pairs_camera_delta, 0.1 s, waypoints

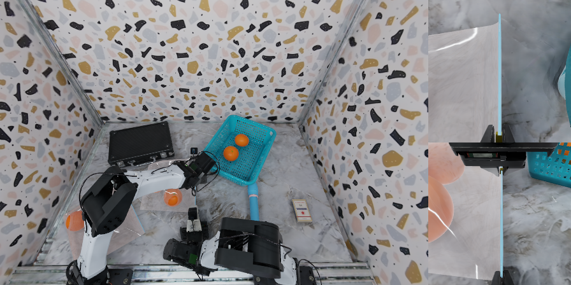R -76 286 766, -7 -52 85, 100 -5 5, 1. L -84 142 867, -5 7 100, 100 -3 5, 5. Camera 792, 2 -64 -77

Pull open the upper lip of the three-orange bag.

R: position x=+0 y=+1 z=+0 rotation rx=+0.0 ry=-0.7 rz=-0.3 grip=-1 | L: position x=-1 y=-8 z=+9 rotation rx=+3.2 ry=-0.9 rz=+0.3 grip=-5
